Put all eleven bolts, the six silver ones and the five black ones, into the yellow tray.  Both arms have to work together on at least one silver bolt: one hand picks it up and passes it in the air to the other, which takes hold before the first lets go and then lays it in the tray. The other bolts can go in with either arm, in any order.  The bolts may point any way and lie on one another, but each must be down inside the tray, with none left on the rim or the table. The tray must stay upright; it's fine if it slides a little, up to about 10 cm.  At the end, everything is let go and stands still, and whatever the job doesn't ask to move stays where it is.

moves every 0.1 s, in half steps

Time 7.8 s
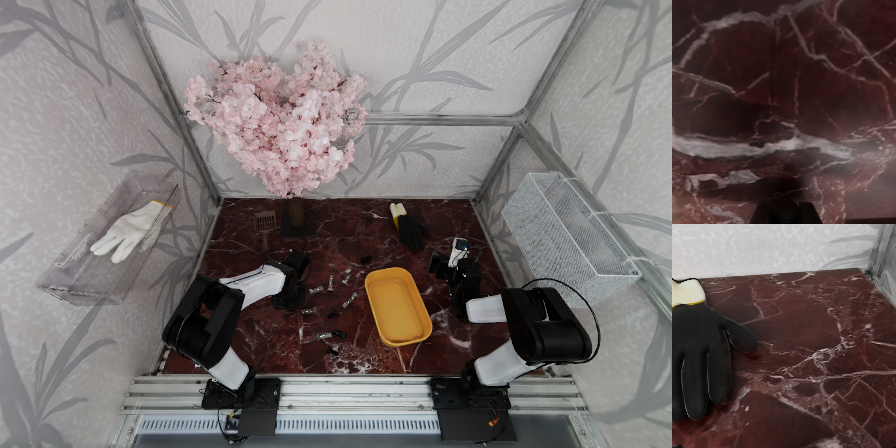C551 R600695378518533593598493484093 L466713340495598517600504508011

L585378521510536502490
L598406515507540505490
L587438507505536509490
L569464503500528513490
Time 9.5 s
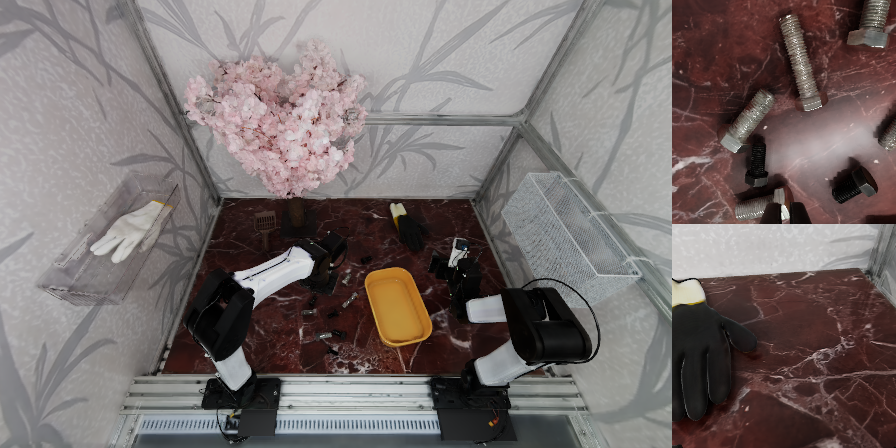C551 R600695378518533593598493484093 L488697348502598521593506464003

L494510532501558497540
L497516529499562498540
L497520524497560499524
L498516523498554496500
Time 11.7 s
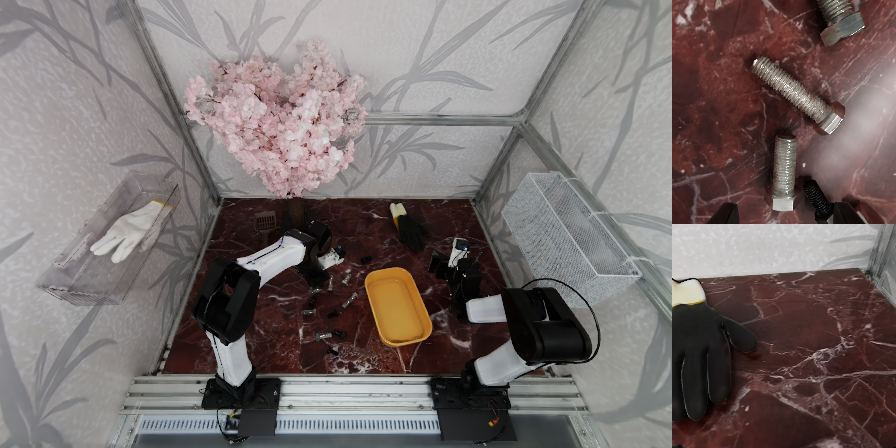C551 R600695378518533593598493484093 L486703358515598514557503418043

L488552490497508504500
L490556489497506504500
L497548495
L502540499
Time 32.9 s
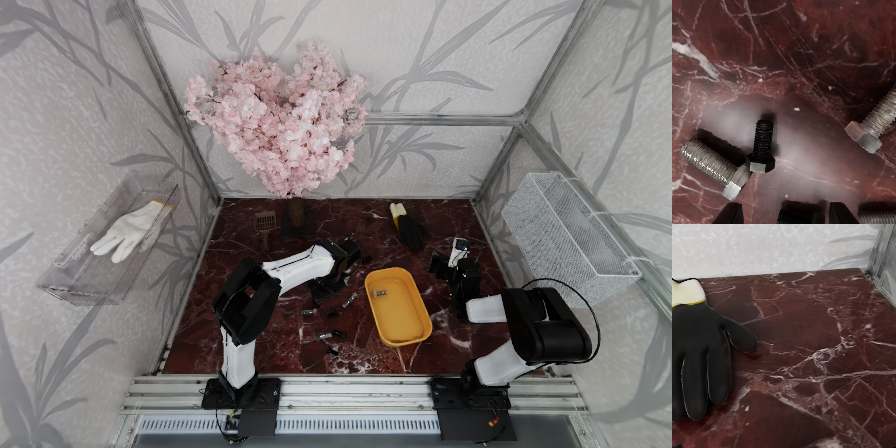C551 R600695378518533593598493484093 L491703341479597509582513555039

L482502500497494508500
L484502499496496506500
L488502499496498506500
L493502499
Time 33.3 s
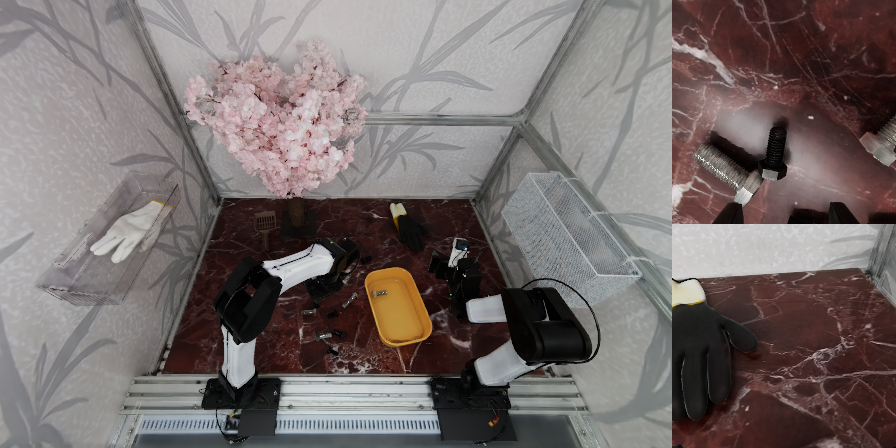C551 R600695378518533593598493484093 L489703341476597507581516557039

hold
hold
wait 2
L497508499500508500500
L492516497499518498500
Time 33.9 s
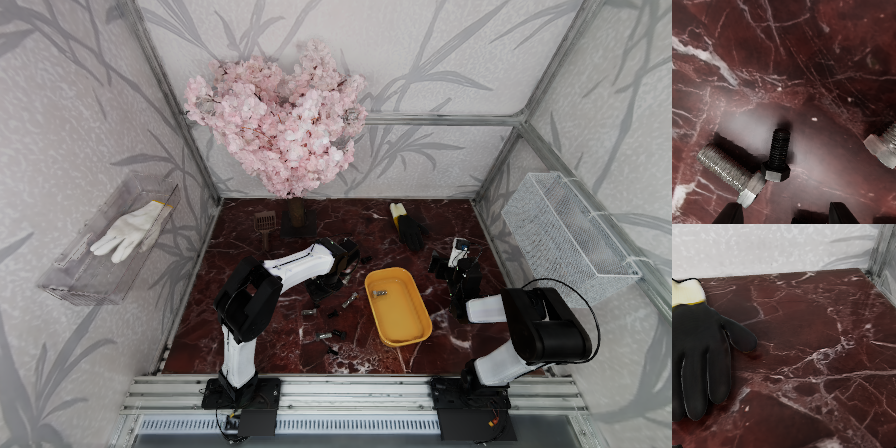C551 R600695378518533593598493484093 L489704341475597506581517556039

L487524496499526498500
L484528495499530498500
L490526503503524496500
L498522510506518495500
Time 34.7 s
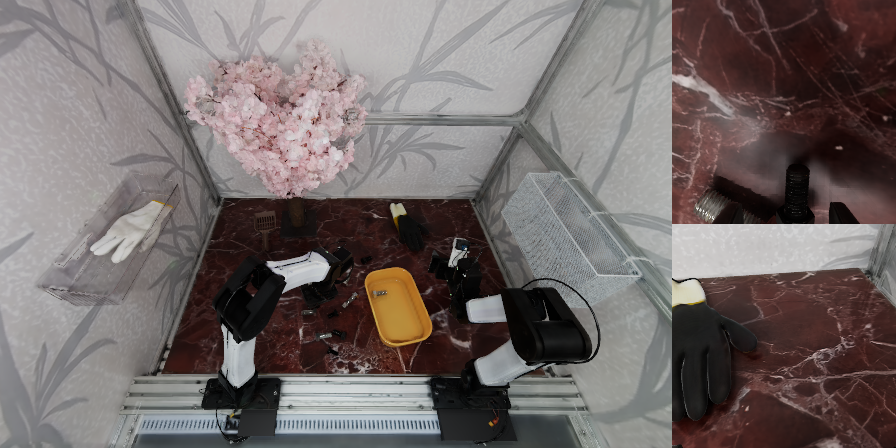C551 R600695378518533593598493484093 L485712341475596508587519546039

L500520509504506495500
L500518504503506496500
L499520503
L500520504
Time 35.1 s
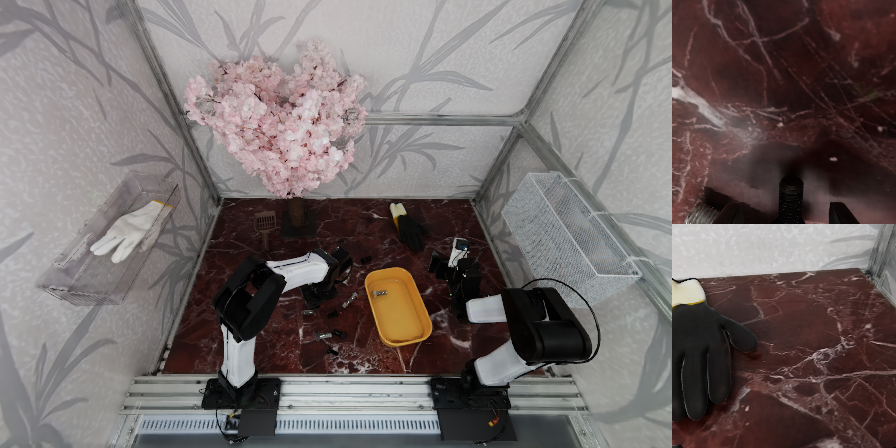C551 R600695378518533593598493484093 L485714342476597509587517545039

L500518504
L501516502
L500512500
L500510500
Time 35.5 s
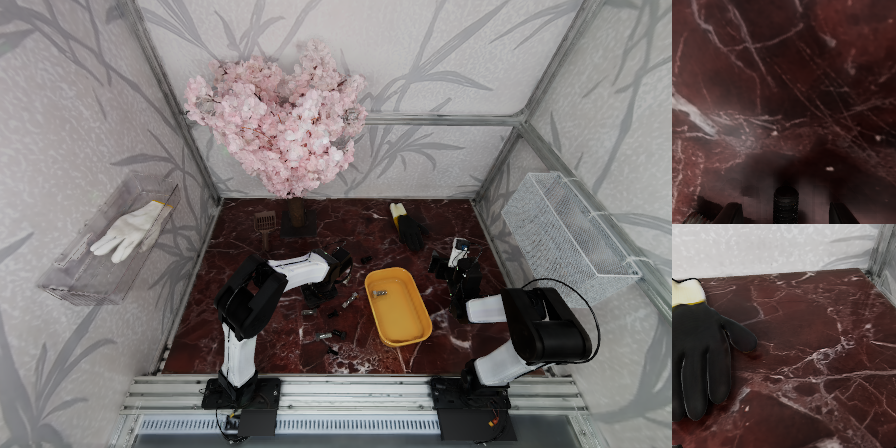C551 R600695378518533593598493484093 L485715342476597509587517545039

L500510500
L499510498
L499508498
L499506498
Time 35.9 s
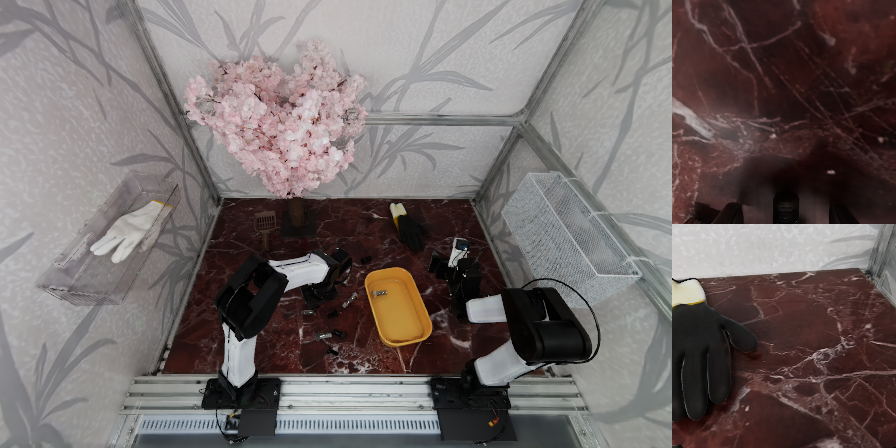C551 R600695378518533593598493484093 L485716342477597510588517544039

hold
hold
hold
L499500498500498500486
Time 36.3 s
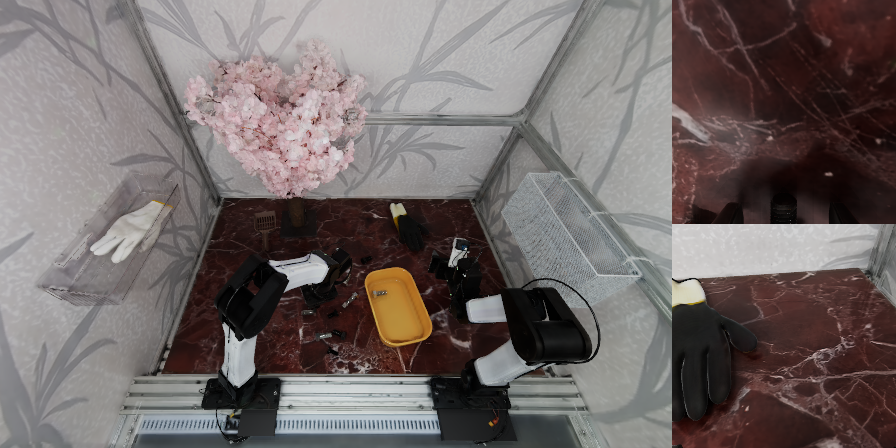C551 R600695378518533593598493484093 L485716342477597510588517544037

L499500498500498500486
L499500498500498500492
hold
hold
hold
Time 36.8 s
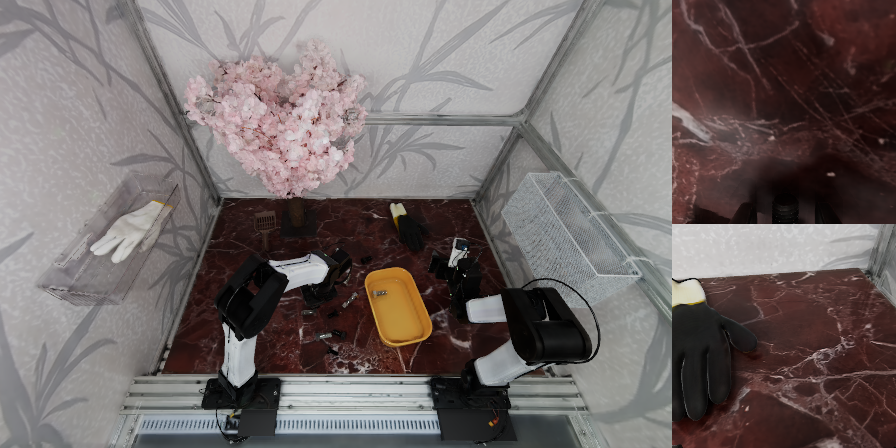C551 R600695378518533593598493484093 L485716342477597510588517543026

L500498500500500500474
L500500500500500500474
L500500500500500500490
L500500500500500500490
L500500500500500500490
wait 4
L503462501
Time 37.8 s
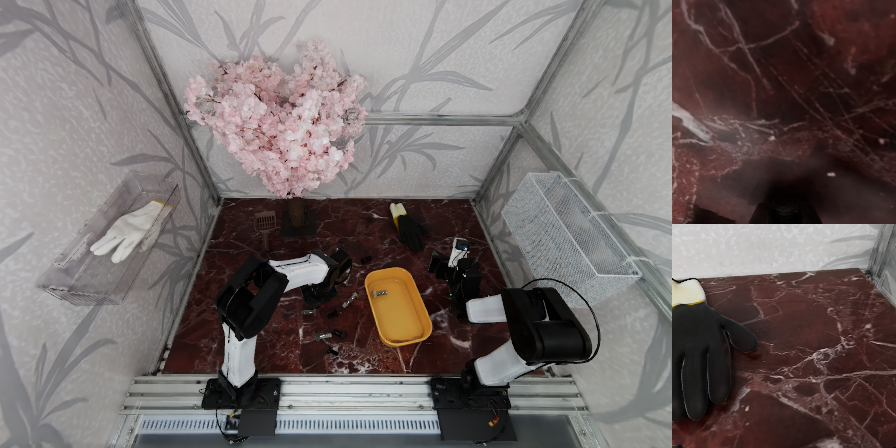C551 R600695378518533593598493484093 L485716342477597510588517543011

L504424500501502497490
L536392504506504490490
L566370511511508483490
L587384507512510480490
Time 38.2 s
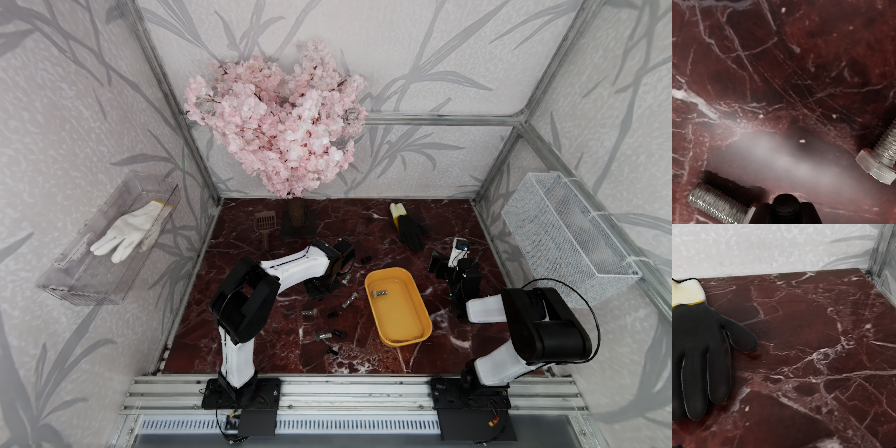C551 R600695378518533593598493484093 L489704345480597514590512543011

L593412497509512482490
L587436489503510485490
L556458491499504489490
L562468498501504488490
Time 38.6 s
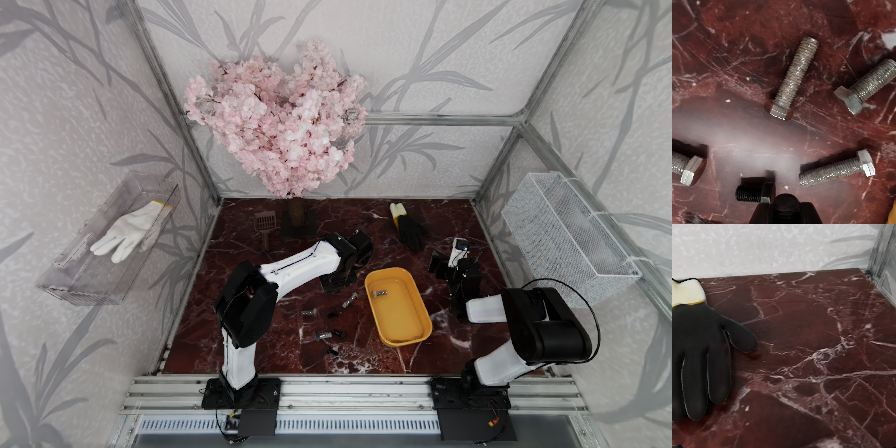C551 R600695378518533593598493484093 L501694345488597520592503538011

L571476497502504490490
L589470499503506487490
L575474497503506487490
L575474497503506487490
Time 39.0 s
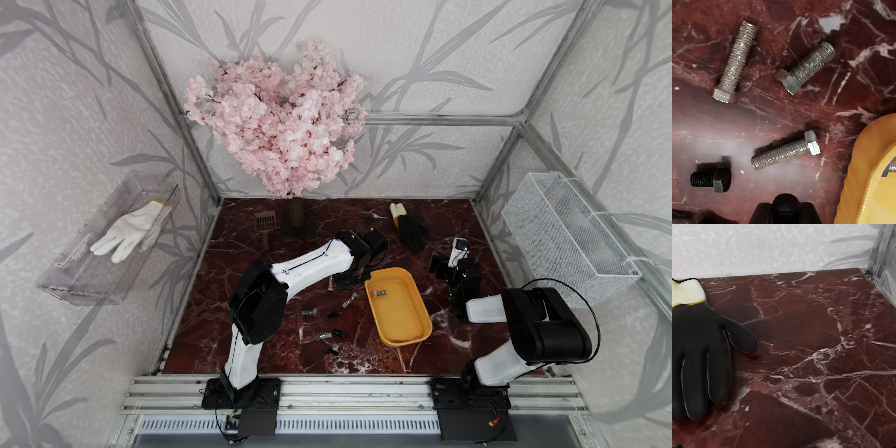C551 R600695378518533593598493484093 L512692346493597522594499535011

L576478499503506487490
L595474505506508486490
L573480503504506487490
L576486499504506487490
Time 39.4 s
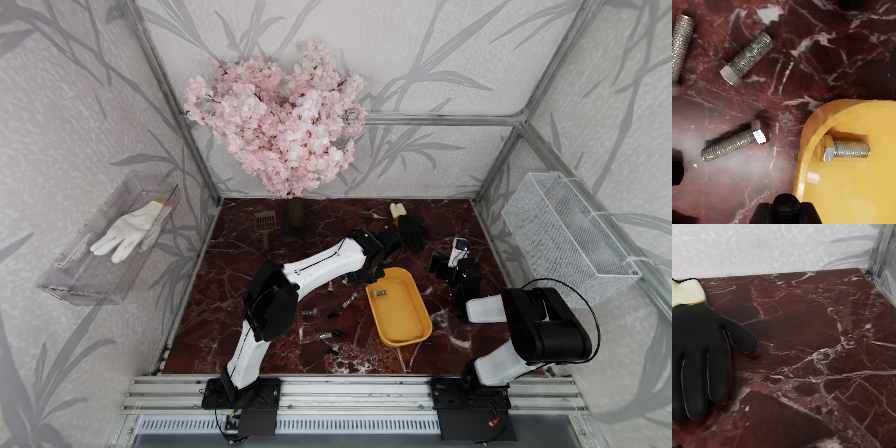C551 R600695378518533593598493484093 L522690348498597524594494532011

L581492501504506487490
L601492509505508484490
L577494505504506487490
L575506502504508487490
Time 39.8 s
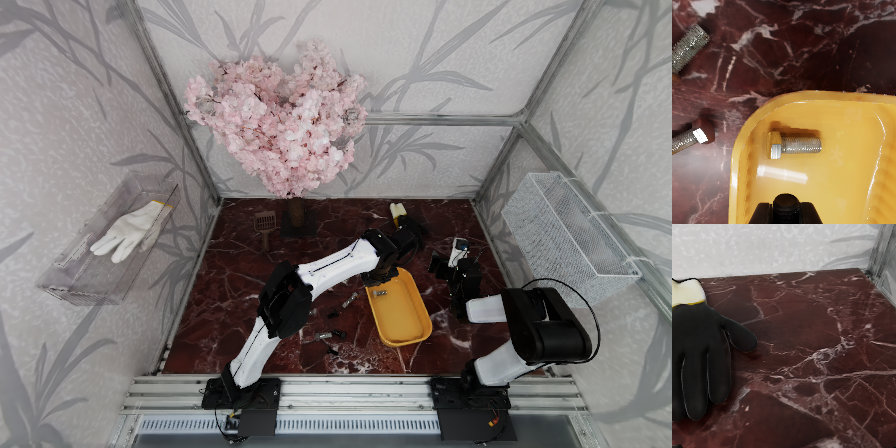C551 R600695378518533593598493484093 L533691349503596527595489530011

L577516505506508486490
L595524514508508480490
L594542517510510479490
L587552516509510478490
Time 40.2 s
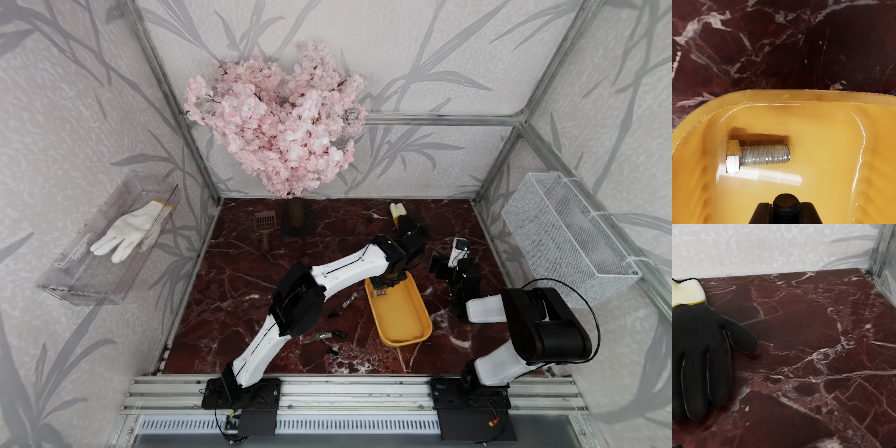C551 R600695378518533593598493484093 L541698351507596528595485527011

L579550518510510477490
L563538513508508480490
L552538509507510483490
L546534506507510483490
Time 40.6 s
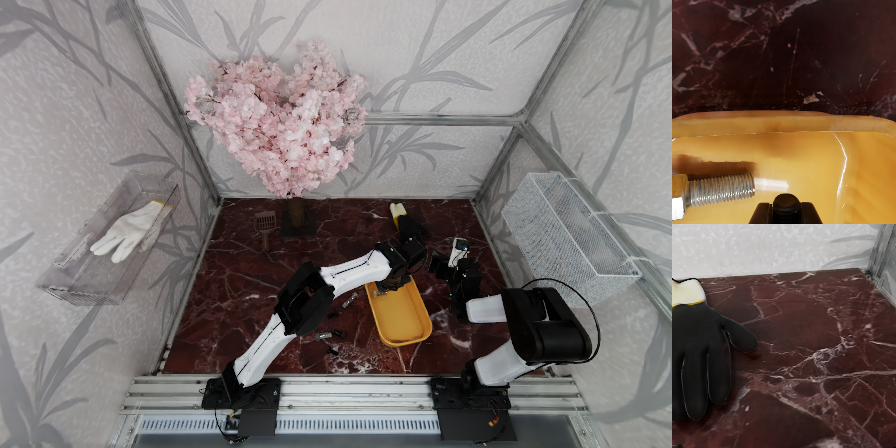C551 R600695378518533593598493484093 L546706354512594531594479526011

L540534504506512486490
L539532505506512486490
L539524505507510487490
L534520505505510488490
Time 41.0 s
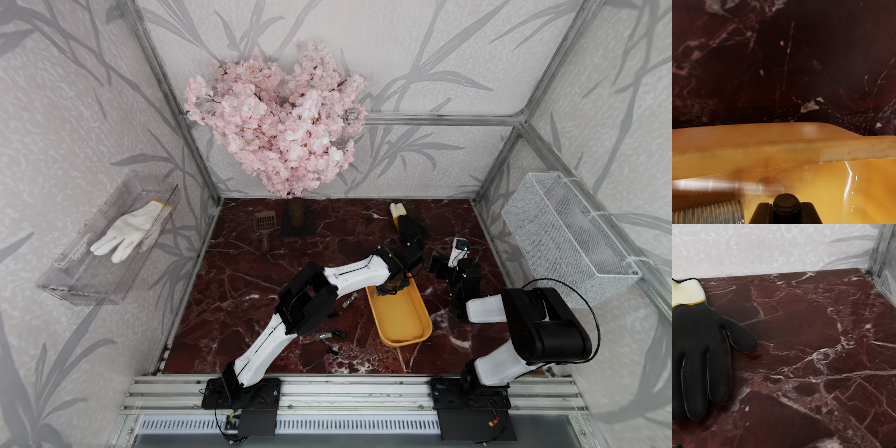C551 R600695378518533593598493484093 L548711354515593532594476524011

L533516503505510488490
L530514501504510491490
L528516497503508492490
L526516498503508492490
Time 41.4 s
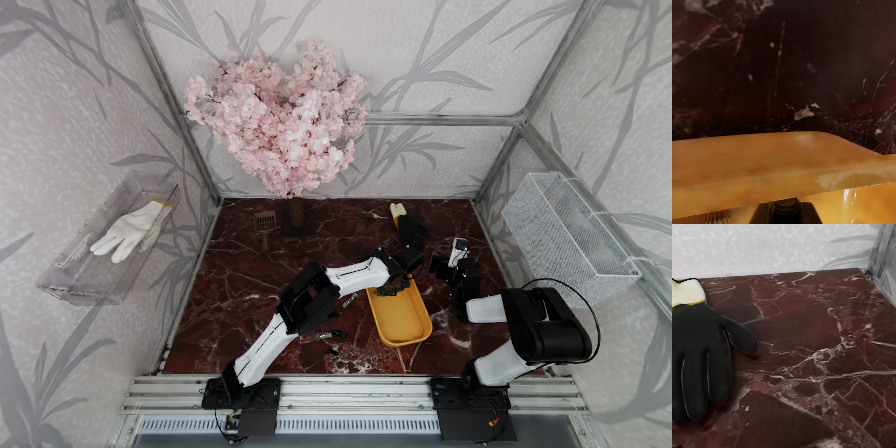C551 R600695378518533593598493484093 L549714355518593533594474522011

L523514497501508493490
L522510495502508495490
L522504495502508495490
L522502495502508495490
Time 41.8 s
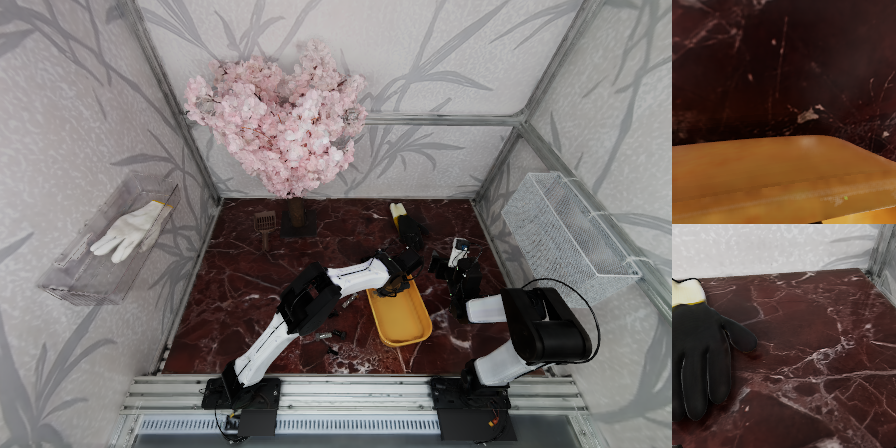C551 R600695378518533593598493484093 L549716355518593533594474522011

L521500496502508495490
L521500496502508495490
L517500498502506495490
L514500497502504495490
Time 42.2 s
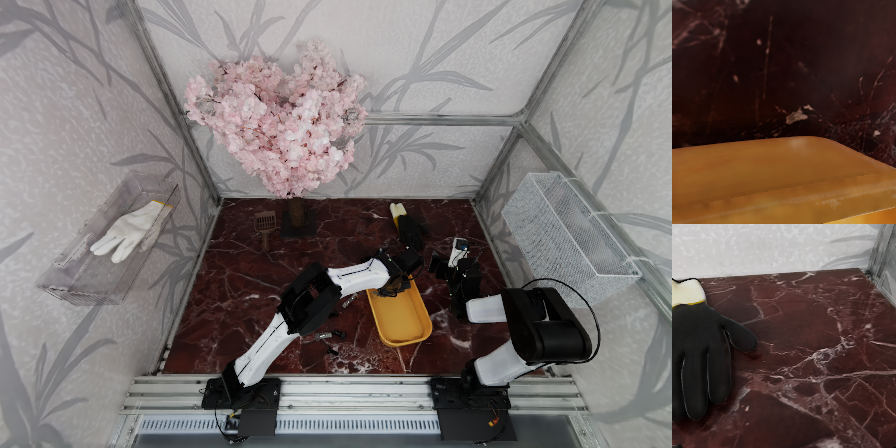C551 R600695378518533593598493484093 L551716355520592533594472520011

L510500497
L504500495
hold
hold
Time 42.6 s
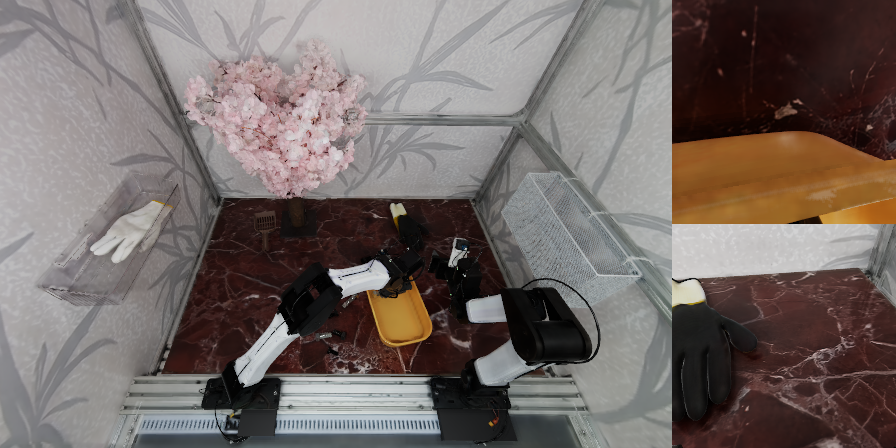C551 R600695378518533593598493484093 L552716355522592533594471519011

hold
hold
L499496503
hold
L501496502
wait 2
L501496502
L497462499499502503514
L496428497500506504512
L482390491500518509510
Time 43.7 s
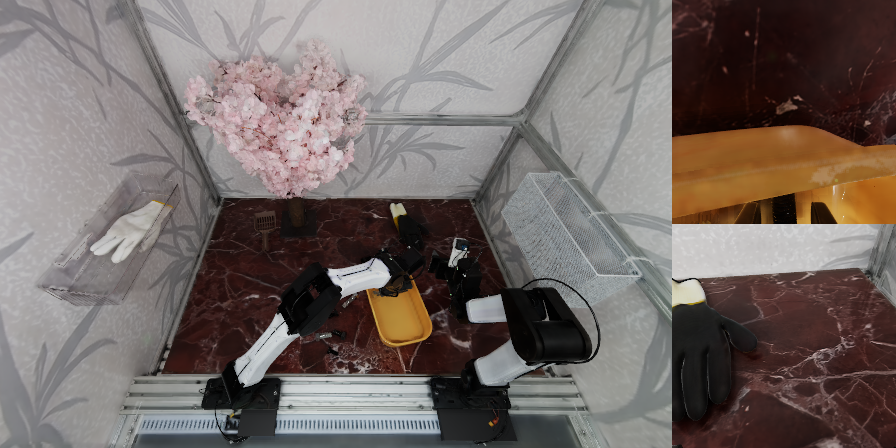C551 R600695378518533593598493484093 L552713355520592532595473518022

L468364485500530513500
L435358484498540519500
L417358487497544520500
L397392501495542521500
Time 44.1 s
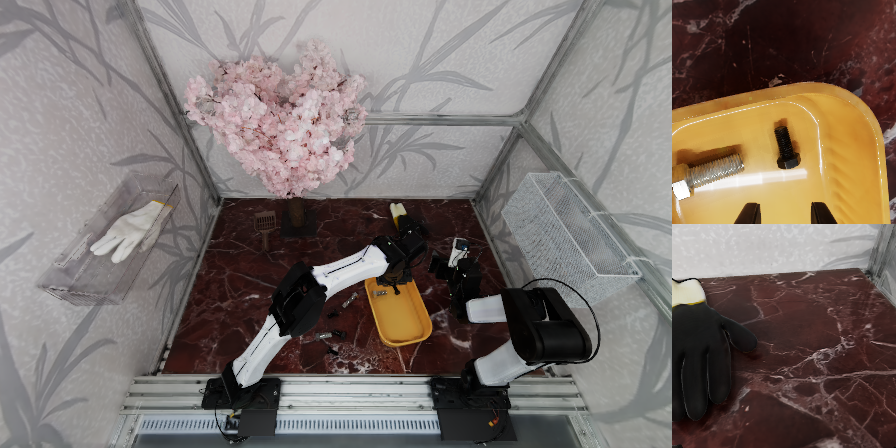C551 R600695378518533593598493484093 L546695353520594529598479501022

L387426513495538521500
L392456513495536521500
L397478510495536521522
L403490509496538518522
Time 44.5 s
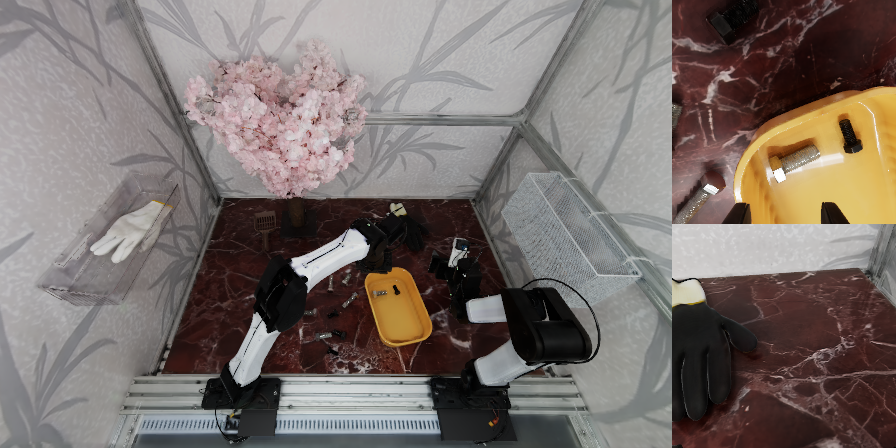C551 R600695378518533593598493484093 L530689358514596524598489486038

L407494512497536515512
L413506515498536514500
L423516517499536512500
L434524516499534512500
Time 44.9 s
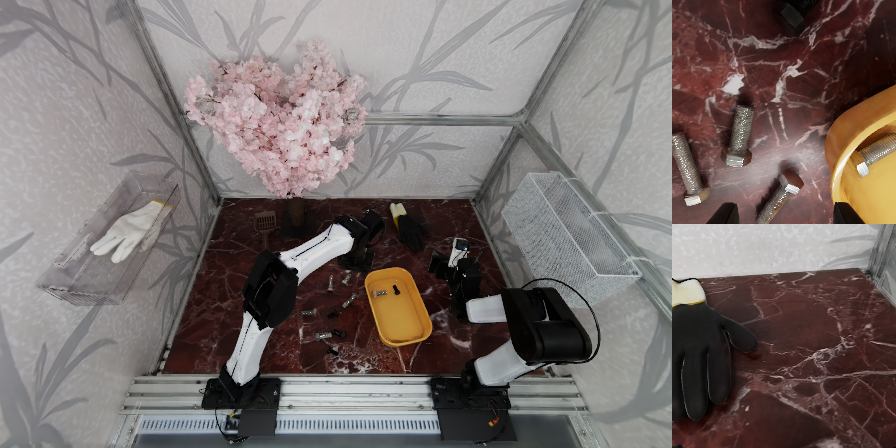C551 R600695378518533593598493484093 L516694362508598519596497472043

L459512512501528506500
L476510510504524503500
L489514505503520501500
L490520503503518501500
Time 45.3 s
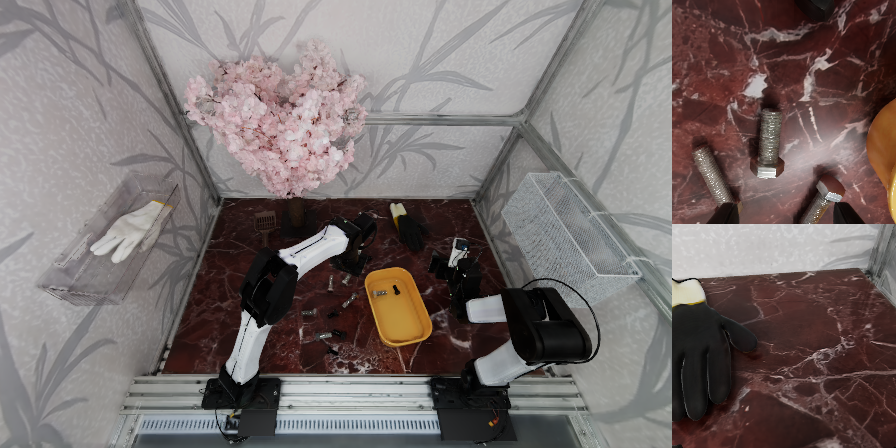C551 R600695378518533593598493484093 L512699363507598517592501461043

L490516507503514501500
L491514509503512501500
L491512509501508502500
L492516506501508502500
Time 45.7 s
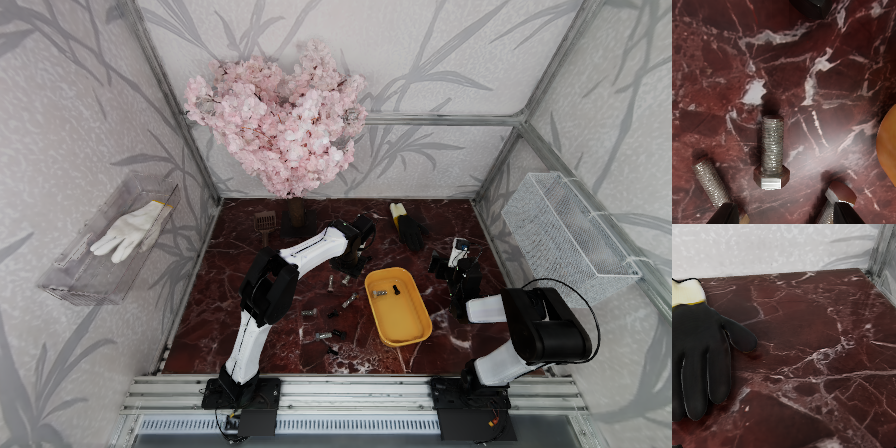C551 R600695378518533593598493484093 L512701364507598518590501456043

L490520503499506503500
L487524502497506504500
L487524505497506504500
L488520504
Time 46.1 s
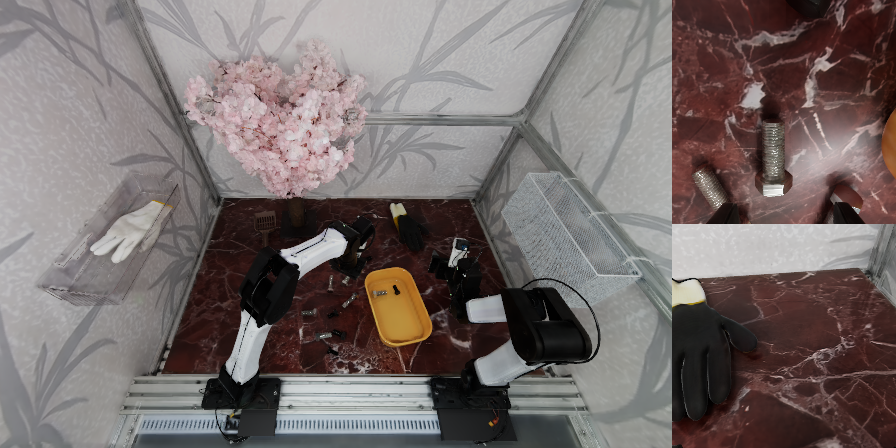C551 R600695378518533593598493484093 L511702364508598518588502452043

L488518504
L489516501
L491514500
L491514500
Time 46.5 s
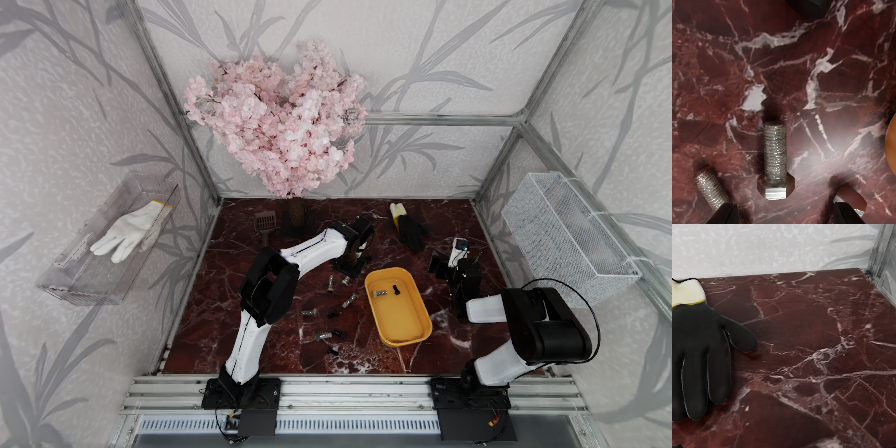C551 R600695378518533593598493484093 L511703364508598519587502451043

L489514501
L491512500
L493508499
L496504497
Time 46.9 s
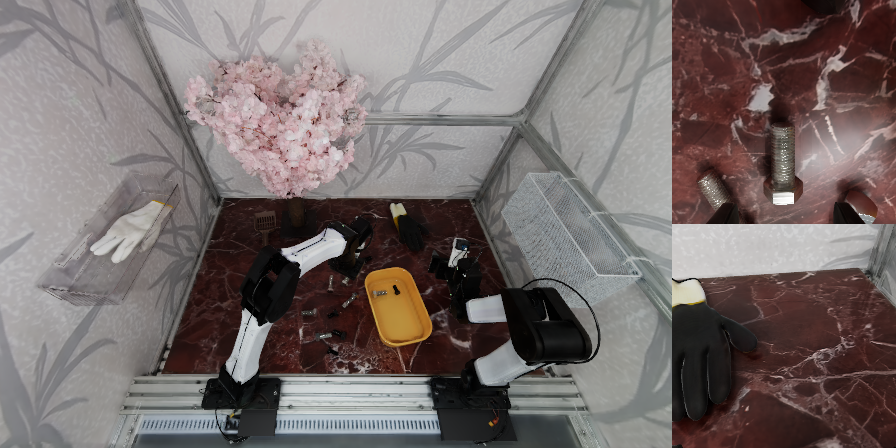C551 R600695378518533593598493484093 L510704365507598517588503452043

hold
hold
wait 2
L501520502
L502536504498504501500
